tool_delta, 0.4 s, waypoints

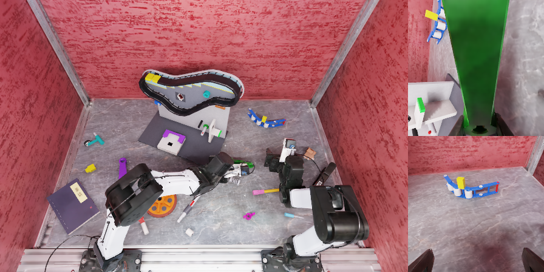R 335 863 523, 8 35 93, 100 1 -9, 91. L 110 885 483, 40 61 69, 11 71 -69, 30. Camera 962, 2 82 57, 100 -3 0

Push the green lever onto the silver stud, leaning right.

R500500500 L478439496527517455470
